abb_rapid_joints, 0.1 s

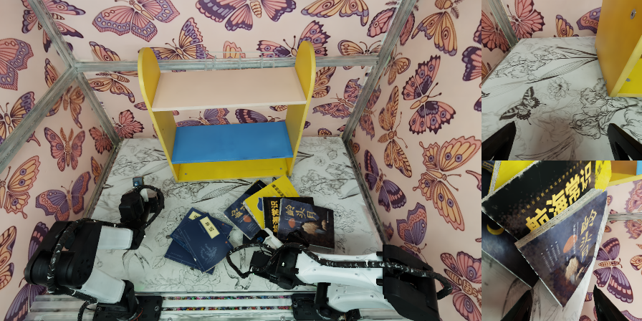R joints 69 67 29 -54 56 15, 179 -222 88, 77 -31 -56, 42 -41 81, 60. L joints -4 89 19 47 -11 2, 379 314 83, 92 14 -38, 12 -99 -9, 94. Camera -130 -55 882, 64 0 -77, -1 -100 -1
T_ROB_R: MoveAbsJ [69.5,67.2,28.7,-53.8,56.4,15.3], vmax, fine, tool0;
T_ROB_R: g_MoveTo 60.0;
T_ROB_L: MoveAbsJ [-3.5,89.4,19.5,47.5,-11.3,1.6], vmax, fine, tool0;
T_ROB_L: g_MoveTo 93.6;

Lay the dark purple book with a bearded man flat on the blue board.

T_ROB_R: MoveAbsJ [71.7,69.9,27.9,-57.2,59.2,18.5], vmax, fine, tool0;
T_ROB_R: g_MoveTo 59.4;
